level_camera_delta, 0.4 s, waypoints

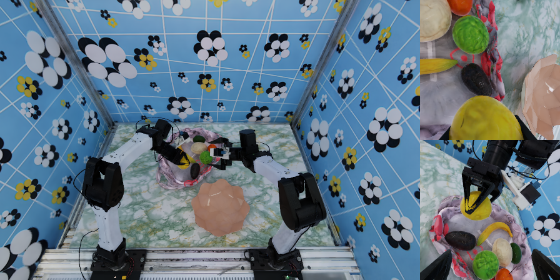R 4 698 496, -91 32 25, 4 -54 84, 92. L -121 760 497, 61 79 0, 62 -47 -62, 56. Camera 888, 0 77 64, 100 0 0

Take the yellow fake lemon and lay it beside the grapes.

R500500500500500500501 L522476513501487453458
